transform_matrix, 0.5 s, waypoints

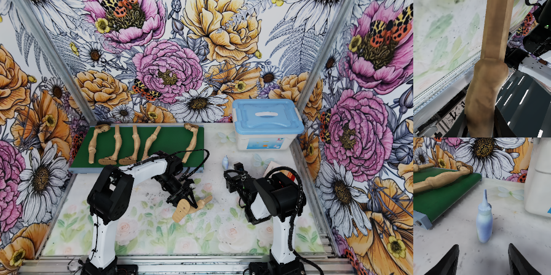R 401 -169 57, 91 35 -21, 36 -93 0, 57. L 208 5 111, -61 -67 -42, 25 -67 70, 29. Camera -104 -49 901, 65 -1 -76, -1 -100 0
right matrix: 0.194 0.360 0.912 0.401 0.080 -0.933 0.351 -0.169 0.978 0.004 -0.210 0.057; gripper: 0.057
left matrix: 0.748 0.252 -0.614 0.208 -0.327 -0.665 -0.671 0.005 -0.578 0.703 -0.415 0.111; gripper: 0.029

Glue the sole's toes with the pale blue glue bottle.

right matrix: 0.204 0.366 0.908 0.460 0.079 -0.931 0.357 -0.149 0.976 -0.001 -0.218 0.042; gripper: 0.058
left matrix: 0.747 0.256 -0.614 0.208 -0.323 -0.667 -0.671 0.005 -0.582 0.699 -0.415 0.111; gripper: 0.000
